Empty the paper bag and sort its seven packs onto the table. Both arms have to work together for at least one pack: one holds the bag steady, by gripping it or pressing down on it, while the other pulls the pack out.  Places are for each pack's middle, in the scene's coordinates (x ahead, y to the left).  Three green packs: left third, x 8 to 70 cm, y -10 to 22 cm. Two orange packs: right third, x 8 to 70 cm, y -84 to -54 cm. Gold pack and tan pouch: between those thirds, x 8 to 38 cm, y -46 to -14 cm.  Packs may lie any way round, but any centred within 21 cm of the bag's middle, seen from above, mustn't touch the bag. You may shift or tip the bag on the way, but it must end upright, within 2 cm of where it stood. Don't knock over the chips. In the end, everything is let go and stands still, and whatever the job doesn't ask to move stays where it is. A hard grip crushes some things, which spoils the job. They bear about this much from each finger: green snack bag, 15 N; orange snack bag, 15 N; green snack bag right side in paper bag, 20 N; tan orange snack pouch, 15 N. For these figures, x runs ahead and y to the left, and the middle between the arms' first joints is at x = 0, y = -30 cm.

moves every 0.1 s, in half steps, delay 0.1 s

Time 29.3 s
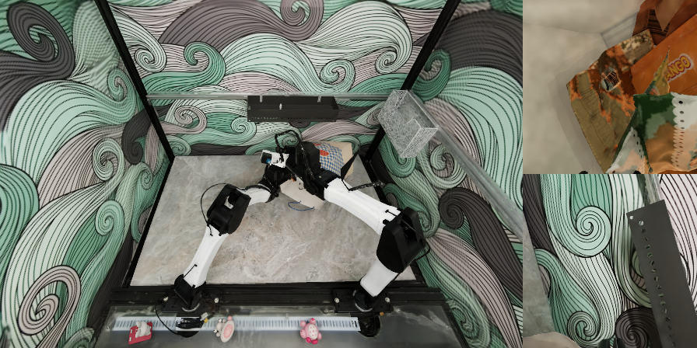C549 R516636403455521586525410536004 L552666418581491558506600508021

hold
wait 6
L500500500500500500504
hold
hold
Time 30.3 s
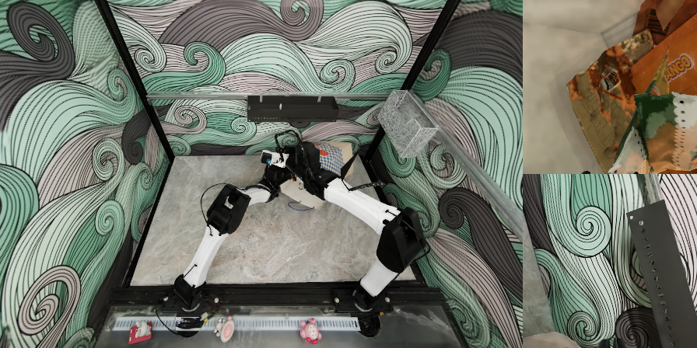C549 R516636403455521586525410536004 L552666418581491558506600507021

hold
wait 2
L499498498500502500494
L499498498500502500494
L500500500500500500495
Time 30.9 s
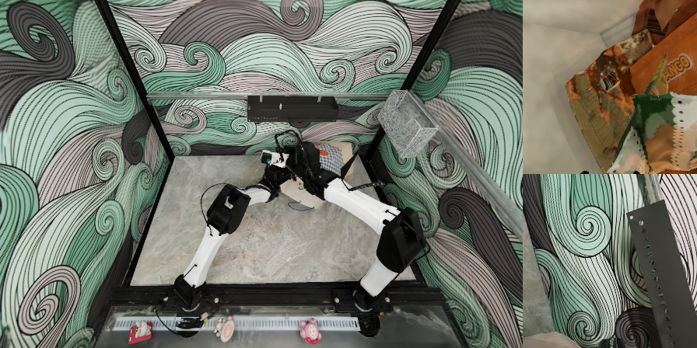C549 R516636403455521586525410536004 L552666418581491558506600507021

hold
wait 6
L492498489
L485498476
L479498468
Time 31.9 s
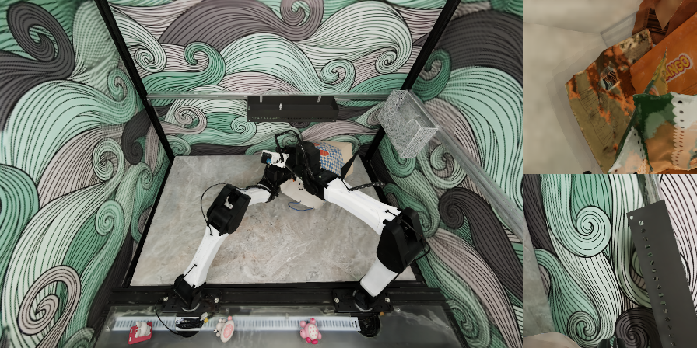C549 R516636403455522586525410536004 L552666418581491558506600507019

L480490465
L485482466
L493480473503506498500
L494474475505506496500
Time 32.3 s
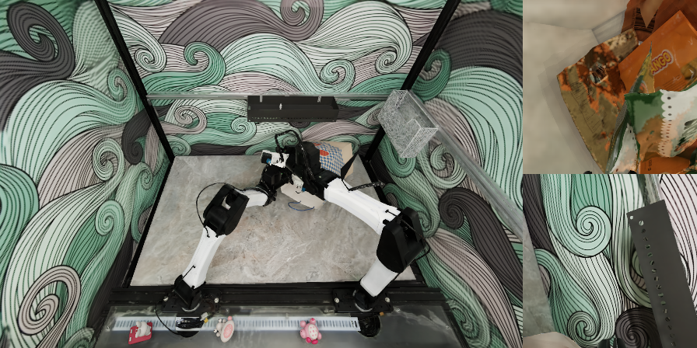C549 R516636403455522586525410536004 L548669414580494560504600505018

L494472475506506495500
L492470471506506495500
L490466470506506495500
L492464471506506495500
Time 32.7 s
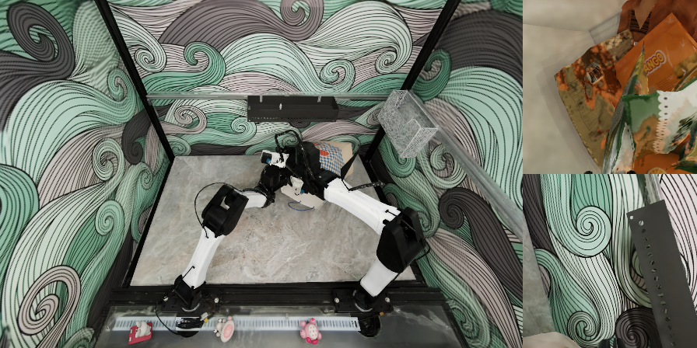C549 R516636403455522586525410536004 L547670413580495560503600504018

L495460476508506494500
L499456481510506493500
L500454483510506493500
L500454483510506493500
